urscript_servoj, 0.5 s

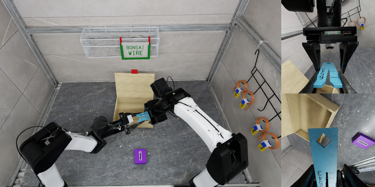R joints 28 88 82 -59 -15 96, 300 -97 217, 23 42 -88, -86 -34 -38, 56. L joints -41 102 37 72 30 20, 284 -56 227, 32 -94 11, -85 -34 -40, 37. Camera -129 -58 885, 65 0 -76, -1 -100 -1
servoj([0.4930, 1.5400, 1.4281, -1.0353, -0.2618, 1.6742]) # right
rq_move(104) # right
servoj([-0.7167, 1.7718, 0.6388, 1.2641, 0.5268, 0.3568]) # left
rq_move(155) # left

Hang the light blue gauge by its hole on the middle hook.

servoj([0.4876, 1.5396, 1.4249, -1.0119, -0.2684, 1.6711]) # right
servoj([-0.7167, 1.7718, 0.6388, 1.2610, 0.5265, 0.3568]) # left
rq_move(255) # left
